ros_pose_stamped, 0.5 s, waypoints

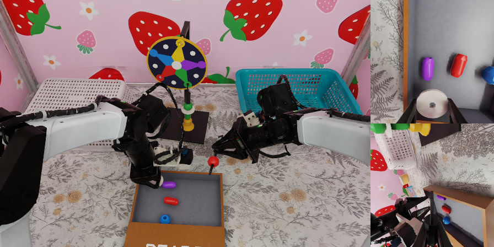R 349 -82 131, 18 79 -59, -29 -53 -80, 14. L 300 83 66, 2 -21 -98, -100 -3 -1, 39. Camera -119 0 714, 69 1 -73, 1 -100 0
right_pose: {position: {x: 0.3486, y: -0.0816, z: 0.1314}, orientation: {x: -0.875, y: 0.172, z: -0.011, w: 0.452}}
right_gripper: {position: 0.0143}
left_pose: {position: {x: 0.2998, y: 0.0830, z: 0.0660}, orientation: {x: 0.715, y: -0.692, z: 0.080, w: 0.068}}
left_gripper: {position: 0.0387}

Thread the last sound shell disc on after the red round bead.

right_pose: {position: {x: 0.3485, y: -0.0815, z: 0.1315}, orientation: {x: -0.875, y: 0.171, z: -0.011, w: 0.452}}
right_gripper: {position: 0.0000}
left_pose: {position: {x: 0.3017, y: 0.0490, z: 0.1473}, orientation: {x: 0.689, y: -0.711, z: 0.138, w: 0.011}}
left_gripper: {position: 0.0328}
